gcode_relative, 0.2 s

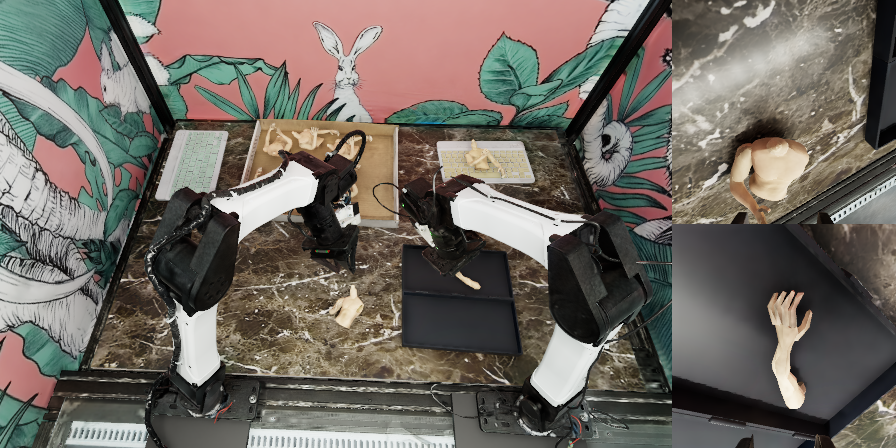R 272 -183 75, 5 -36 -93, 60 -74 31, 27. L 244 54 97, -30 -34 -89, -23 -88 42, 32. Camera -119 46 831, 54 3 -84, 5 -100 -1

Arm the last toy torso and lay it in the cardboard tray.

T1 G91 G1 X1.0 Y-7.9 Z-16.7 A-0.5 B-0.7 C-0.2 S27.3
T2 G91 G1 X-8.1 Y-6.3 Z-18.2 A0.2 B0.3 C-0.1 S32.5
